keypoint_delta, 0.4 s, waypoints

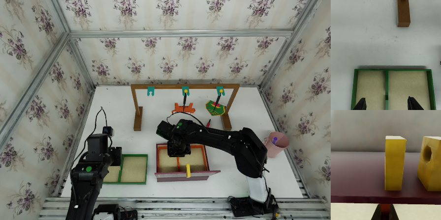R 57 825 364, 0 100 5, 100 0 4, 8. L -222 712 327, 0 78 63, 100 0 0, 46. Camera 891, 0 79 61, 100 0 0

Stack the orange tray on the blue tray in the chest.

R501506498509500501493500500 L499500500502498501502498501
